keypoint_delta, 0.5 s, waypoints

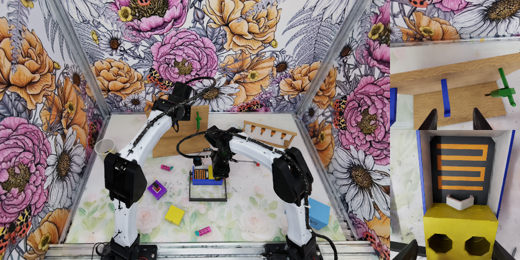R 101 811 448, -13 99 -3, -2 3 100, 72. L -67 621 632, -2 70 71, 100 5 -2, 36. Camera 880, 0 76 65, 100 0 0

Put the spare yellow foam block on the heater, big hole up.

R474461480490503516515499506 L450498494484498508475498494
